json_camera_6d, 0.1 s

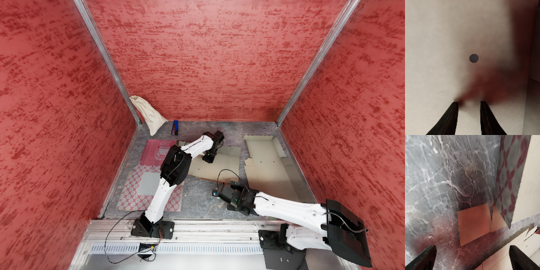R 165 310 714, 6 19 98, 17 -97 18, 83. L 46 164 879, 0 59 81, 38 -75 54, 25. Camera 800, 1 -63 -77
{"right": {"position": [0.165, 0.310, 0.714], "rotation": [-0.984, -0.155, 0.088, 0.169, -0.970, 0.175], "gripper": 0.083}, "left": {"position": [0.046, 0.164, 0.879], "rotation": [-0.924, -0.307, 0.226, 0.382, -0.749, 0.542], "gripper": 0.025}}

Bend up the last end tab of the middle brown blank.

{"right": {"position": [0.159, 0.309, 0.717], "rotation": [-0.980, -0.190, 0.053, 0.196, -0.969, 0.153], "gripper": 0.084}, "left": {"position": [0.045, 0.189, 0.896], "rotation": [-0.924, -0.298, 0.238, 0.381, -0.711, 0.591], "gripper": 0.025}}
